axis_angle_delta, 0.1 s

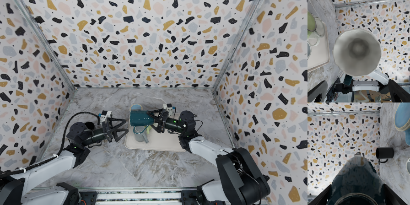R 312 -48 231, 34 94 -2, -3 -1 -100, 75. L 264 68 228, 35 -94 2, -7 -1 100, 94. Camera -59 -55 792, 64 -2 -77, -1 -100 2

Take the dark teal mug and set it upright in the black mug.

right position: 0.0 0.0 0.2; rotation: -0.38 -0.91 -0.15 0.7; gripper: 3.5
left gripper: 9.5
